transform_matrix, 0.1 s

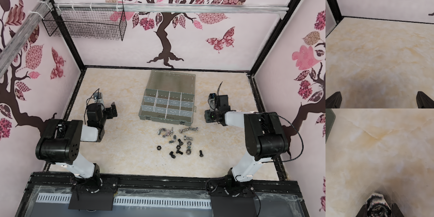R 378 -256 31, 55 7 -83, 15 -99 2, 27. L 387 321 93, 91 10 -39, 12 -99 1, 88. Camera -161 0 897, 55 1 -83, 3 -100 0
right matrix: 0.819 0.151 0.553 0.378 0.134 -0.988 0.072 -0.256 0.557 0.015 -0.830 0.031; gripper: 0.027
left matrix: 0.388 0.119 0.914 0.387 0.060 -0.993 0.104 0.321 0.920 0.014 -0.393 0.093; gripper: 0.088

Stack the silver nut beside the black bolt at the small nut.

right matrix: 0.815 0.161 0.556 0.380 0.134 -0.987 0.089 -0.253 0.563 0.001 -0.826 0.033; gripper: 0.021
left matrix: 0.388 0.119 0.914 0.387 0.060 -0.993 0.104 0.321 0.920 0.015 -0.392 0.093
